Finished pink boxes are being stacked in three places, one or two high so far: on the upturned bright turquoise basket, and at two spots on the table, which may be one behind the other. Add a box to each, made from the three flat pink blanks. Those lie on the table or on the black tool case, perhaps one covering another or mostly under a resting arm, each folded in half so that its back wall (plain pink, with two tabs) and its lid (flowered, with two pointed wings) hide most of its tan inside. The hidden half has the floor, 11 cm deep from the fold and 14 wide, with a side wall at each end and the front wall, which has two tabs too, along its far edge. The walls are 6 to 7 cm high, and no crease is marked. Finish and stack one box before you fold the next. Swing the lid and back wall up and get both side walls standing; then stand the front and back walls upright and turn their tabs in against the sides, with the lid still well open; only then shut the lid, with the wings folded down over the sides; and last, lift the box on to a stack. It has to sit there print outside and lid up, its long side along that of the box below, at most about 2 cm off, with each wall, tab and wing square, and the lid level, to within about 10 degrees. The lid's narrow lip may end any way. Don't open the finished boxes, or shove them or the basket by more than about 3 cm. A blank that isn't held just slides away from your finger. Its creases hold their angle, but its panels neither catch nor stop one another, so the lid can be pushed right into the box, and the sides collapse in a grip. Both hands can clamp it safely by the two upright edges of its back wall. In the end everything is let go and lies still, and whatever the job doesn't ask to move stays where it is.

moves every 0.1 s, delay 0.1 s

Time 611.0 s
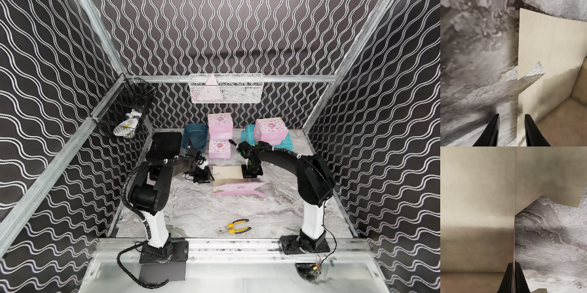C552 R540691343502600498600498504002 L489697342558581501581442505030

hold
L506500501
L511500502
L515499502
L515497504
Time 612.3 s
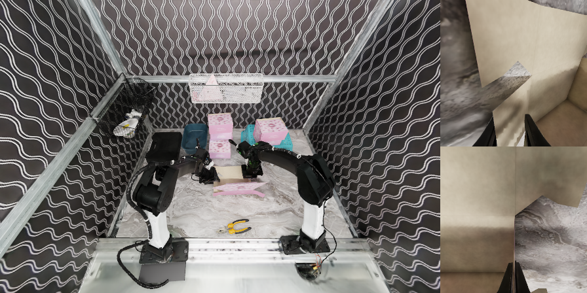C552 R540691343502600498600498504002 L497697341557582499582443506030

L513482506
L513479505
L512479506
L511480506
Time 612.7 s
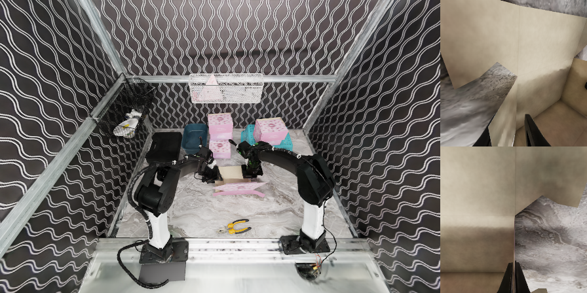C552 R540691343502600498600498504002 L501695341557582499582443505030

L510480506
L510481506
L510481506
L510481506
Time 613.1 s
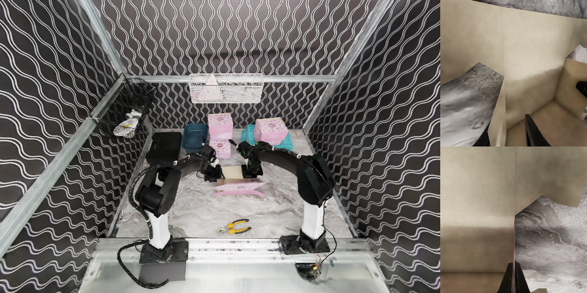C552 R540691343502600498600498504002 L504693341557582499582443506030

L509481506
L509482505
L508483505
L507484505
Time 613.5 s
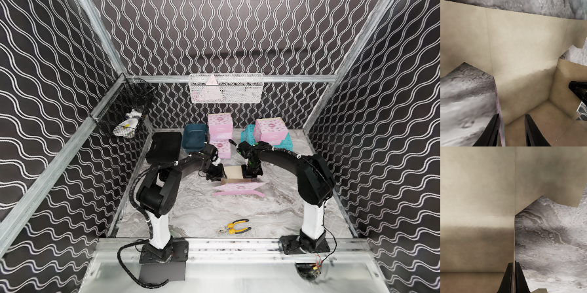C552 R540691343502600498600498504002 L507690341557582499582443506030

L506485505
L505486505
L492478501
L480470497503500499500
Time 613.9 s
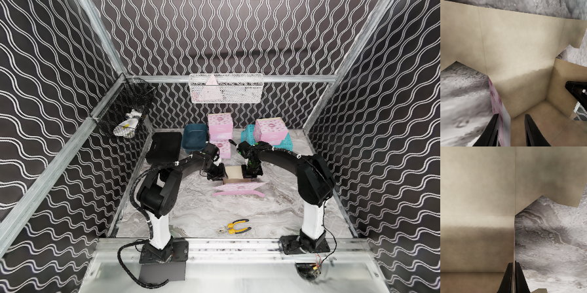C552 R540691343502600498600498504002 L508690341557582499582443506030

L472463495503500498500
R504496486499501500499 L472463503508507497500
R509492472497502500499 L477471509510515496500
R509490473497502500499 L487482507508516496500
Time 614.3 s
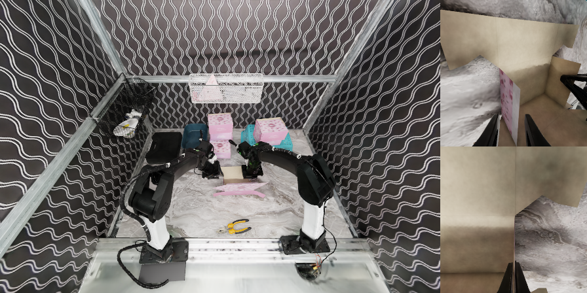C552 R541691341502600497600498504002 L501683342556583501582444505030

R509489467492503500499 L491485508509519495500
R508490463489503500499 L490491506509520495500
R509493460487503499499 L490492506508519495500
R511492459482503499499 L495491509510521494500
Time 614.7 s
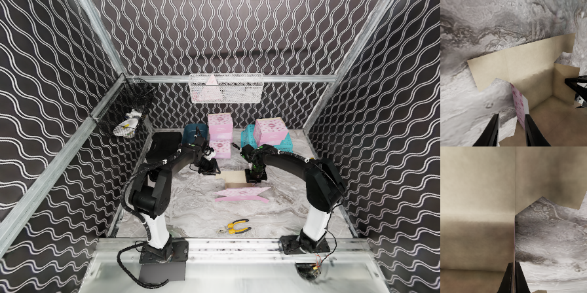C552 R544688332502600491600498502002 L497681345558581498581442488030

R510491463479503499499 L503490510512524493500
R509493473476503499499 L514490509513527493505
R507494483474502499499 L520490506514528493505
R504498495475501499499 L524490503514528493500
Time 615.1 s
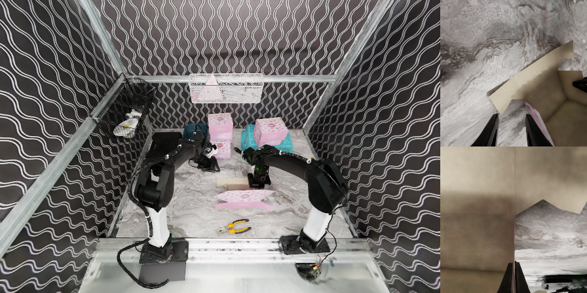C552 R546687323501597474600499499002 L497682349560580494574442466033

R502502500476499499499 L527490500514529492500
R501502499482498499499 L528491499513529492500
R500500498487498499499 L527492499513529492500
R500498496500498499499 L526494498513528492500
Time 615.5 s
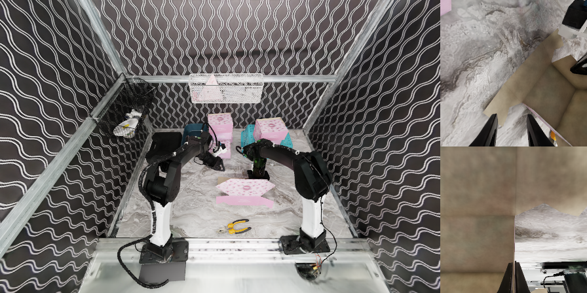C552 R546688326500591458600499497002 L504682350561579488559445441034

R499497497510499499499 L526495496513528492500
R499499495519499499499 L526496494512528492500
R497500494524499499499 L526497493512528492500
R496502496527500500499 L525497493512528492505
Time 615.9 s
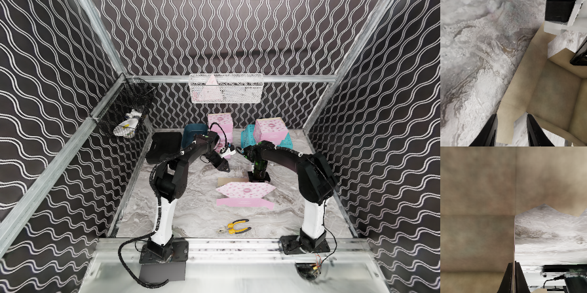C552 R546688324501594465600499499002 L512683350560578482539452421034

R497504499528501500499 L525497492512528492505
R499506501523502500499 L524497492512527492500
R498506503519503500499 L522497492511525492500
R498505506514503500499 L517496492508520493500
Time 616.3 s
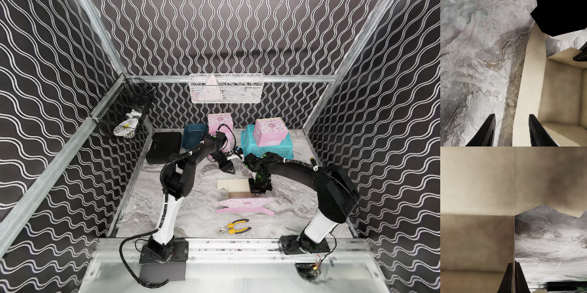C552 R546689319502599486600498500002 L519685349558578476515461409039

R498503506510502500499 L510498495503514495500
R499501505507502500499 L505500496499508497500
R499500504506501499499 L502502497496505498500
R500499501505501499499 L501503495494504499500
